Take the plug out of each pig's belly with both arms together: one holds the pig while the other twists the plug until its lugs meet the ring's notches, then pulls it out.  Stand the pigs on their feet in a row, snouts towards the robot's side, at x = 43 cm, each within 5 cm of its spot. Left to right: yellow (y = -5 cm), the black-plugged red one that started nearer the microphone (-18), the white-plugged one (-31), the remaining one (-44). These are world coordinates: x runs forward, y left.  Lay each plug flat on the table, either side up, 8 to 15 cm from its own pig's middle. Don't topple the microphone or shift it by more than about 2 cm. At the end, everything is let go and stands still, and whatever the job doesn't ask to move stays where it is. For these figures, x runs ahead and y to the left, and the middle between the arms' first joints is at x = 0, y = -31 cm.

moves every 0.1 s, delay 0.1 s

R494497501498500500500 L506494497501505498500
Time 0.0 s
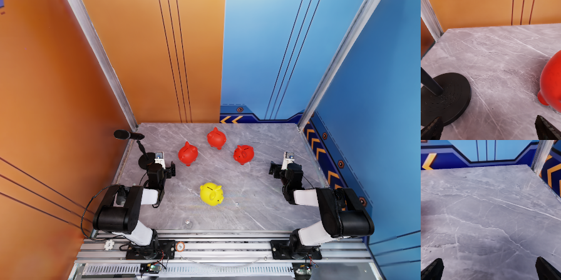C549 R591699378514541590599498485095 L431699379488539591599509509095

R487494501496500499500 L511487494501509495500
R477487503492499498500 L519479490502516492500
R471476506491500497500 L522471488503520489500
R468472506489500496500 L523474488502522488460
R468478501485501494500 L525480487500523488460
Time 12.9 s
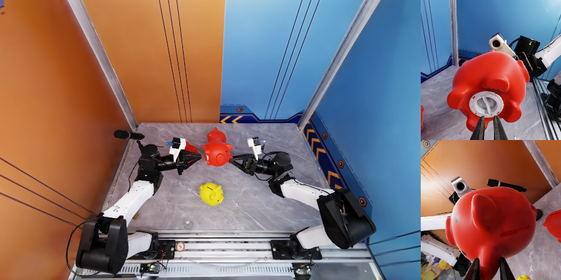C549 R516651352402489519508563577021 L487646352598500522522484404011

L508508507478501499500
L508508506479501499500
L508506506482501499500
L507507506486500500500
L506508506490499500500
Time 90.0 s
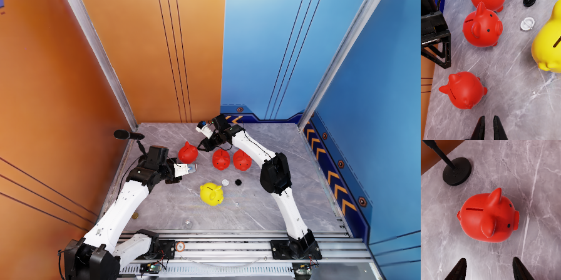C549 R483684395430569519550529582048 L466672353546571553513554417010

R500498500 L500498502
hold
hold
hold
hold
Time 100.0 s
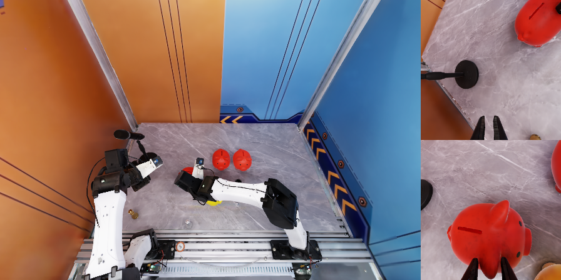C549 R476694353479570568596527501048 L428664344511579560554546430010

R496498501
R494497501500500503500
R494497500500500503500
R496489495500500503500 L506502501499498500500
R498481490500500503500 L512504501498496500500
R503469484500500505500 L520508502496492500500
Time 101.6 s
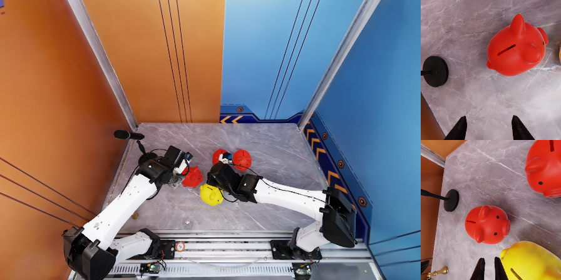C549 R497675349448561560577564502011 L458674346494588547577534447047

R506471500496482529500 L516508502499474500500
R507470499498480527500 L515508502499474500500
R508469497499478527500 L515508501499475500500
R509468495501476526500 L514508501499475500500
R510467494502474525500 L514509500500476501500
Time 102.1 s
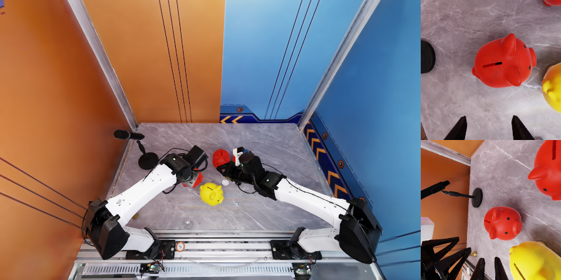C549 R507668353425545548554584505011 L469677347485590542590530469047

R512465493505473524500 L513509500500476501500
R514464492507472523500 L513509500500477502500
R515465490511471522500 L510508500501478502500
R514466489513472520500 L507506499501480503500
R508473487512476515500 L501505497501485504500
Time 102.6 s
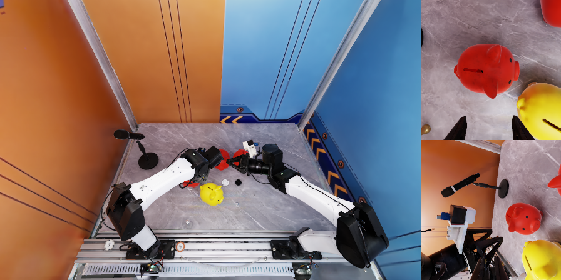C549 R516659356408522532528594518011 L478680348479590537596525492047

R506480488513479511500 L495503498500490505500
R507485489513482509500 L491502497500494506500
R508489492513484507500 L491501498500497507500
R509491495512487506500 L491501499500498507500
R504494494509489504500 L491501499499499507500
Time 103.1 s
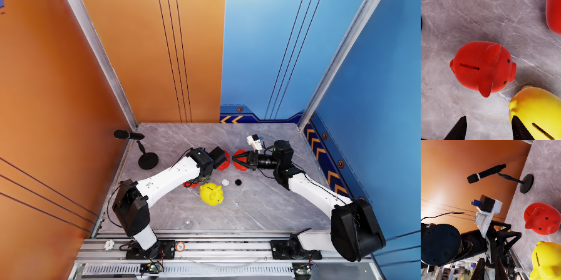C549 R520653355402509519515594531011 L479681348478591536597524500048

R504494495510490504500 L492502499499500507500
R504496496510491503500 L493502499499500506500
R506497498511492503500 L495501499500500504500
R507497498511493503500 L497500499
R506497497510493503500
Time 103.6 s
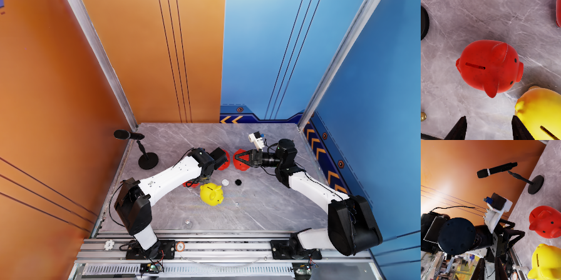C549 R523650355401503512507590543011 L477681348472589536596529501048

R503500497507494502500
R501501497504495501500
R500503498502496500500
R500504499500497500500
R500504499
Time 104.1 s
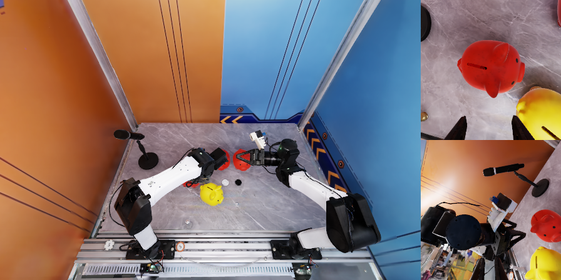C549 R523649354400500509505587548011 L477681348472589536595530501048

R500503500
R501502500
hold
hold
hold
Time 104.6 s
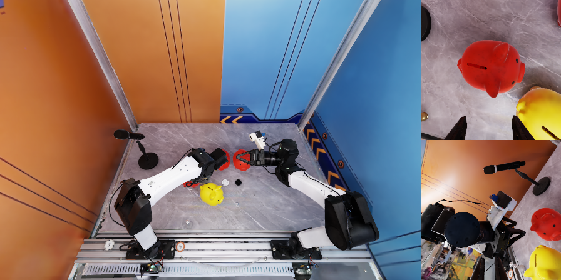C549 R524650354400500507504587549011 L477681348472589536595530501048

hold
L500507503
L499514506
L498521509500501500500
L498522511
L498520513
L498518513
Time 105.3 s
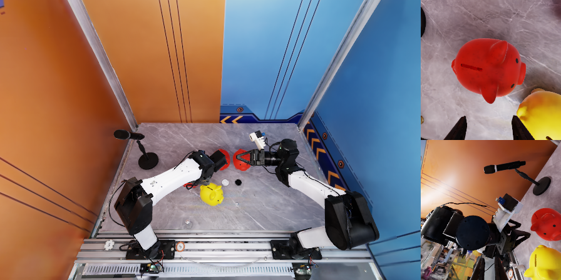C549 R524650354400500507504587549011 L477686349472589536595530500048

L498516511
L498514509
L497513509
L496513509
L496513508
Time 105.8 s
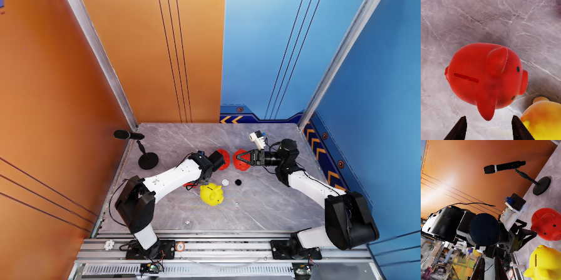C549 R524650354400500507504587549011 L476690351473589537596529500048

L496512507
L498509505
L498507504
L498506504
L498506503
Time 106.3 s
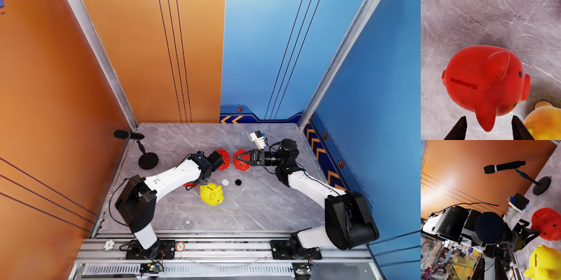C549 R524650354400500507504587549011 L476692352473589537596529500048

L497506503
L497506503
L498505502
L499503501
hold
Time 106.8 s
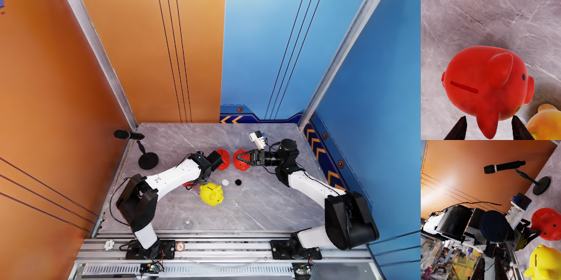C549 R524650354400500507504587549011 L475693353472589536595530500048

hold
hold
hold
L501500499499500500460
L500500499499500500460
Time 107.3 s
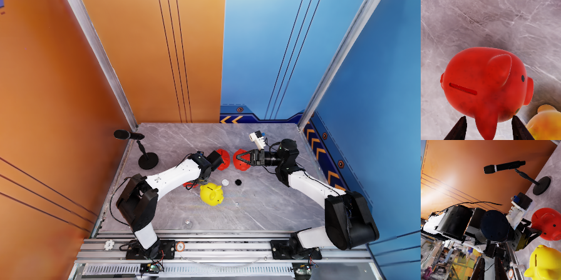C549 R524650354400500507504587549011 L475693353472589536595530500028

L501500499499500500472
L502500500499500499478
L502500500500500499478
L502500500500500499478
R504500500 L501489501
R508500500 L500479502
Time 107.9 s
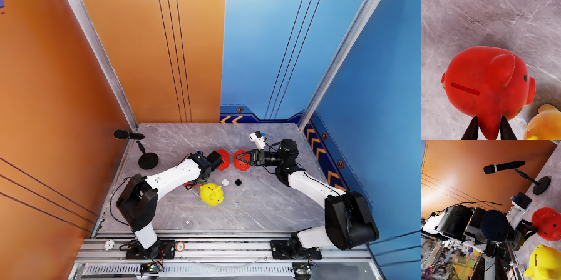C549 R524650354400500507504587548011 L475693353472589536595530500023

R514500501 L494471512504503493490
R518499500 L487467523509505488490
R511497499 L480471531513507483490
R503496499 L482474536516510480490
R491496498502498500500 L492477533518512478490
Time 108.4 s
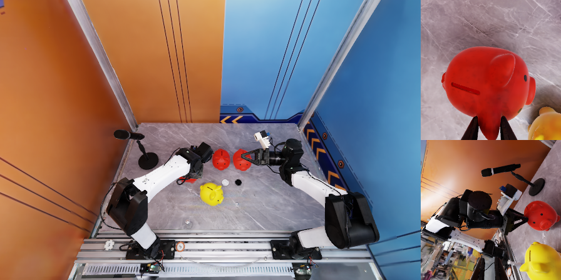C549 R529651356400501509505588547011 L468687359486591539599516499023

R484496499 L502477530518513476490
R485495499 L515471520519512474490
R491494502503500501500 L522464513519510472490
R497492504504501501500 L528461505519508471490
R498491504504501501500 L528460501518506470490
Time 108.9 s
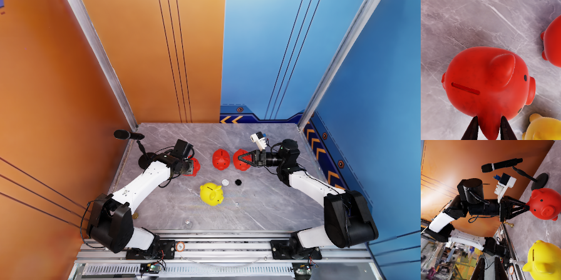C549 R526652354400501507504589545011 L468684362515586549599488490023

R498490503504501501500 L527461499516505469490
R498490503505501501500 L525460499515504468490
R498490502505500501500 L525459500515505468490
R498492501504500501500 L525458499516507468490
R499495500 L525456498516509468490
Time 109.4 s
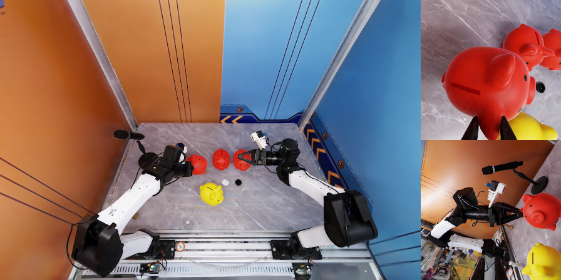C549 R525650355400500507504588548011 L473679359541574554591461485023

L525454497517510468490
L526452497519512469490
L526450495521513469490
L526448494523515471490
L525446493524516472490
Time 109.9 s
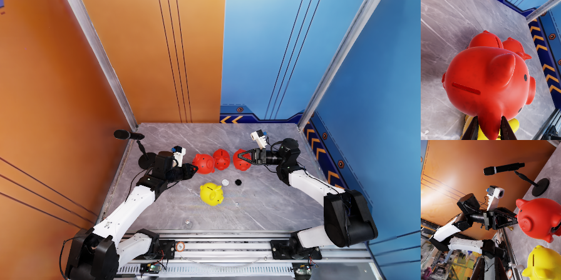C549 R525650355400500507503587549011 L480674355569549554569433473023

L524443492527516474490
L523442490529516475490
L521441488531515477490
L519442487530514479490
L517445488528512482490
